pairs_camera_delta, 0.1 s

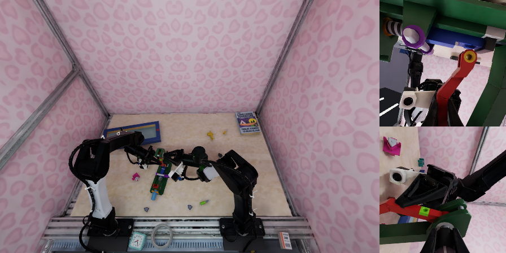R -120 152 820, -98 -14 15, -5 -56 -82, 20. L -162 193 861, 88 47 12, 21 -59 78, 12. Camera 884, -2 -64 -77

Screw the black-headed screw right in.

R: position x=-2 y=-1 z=+1 rotation rx=-31.4 ry=-5.2 rz=+4.7 grip=-3 | L: grip=-12
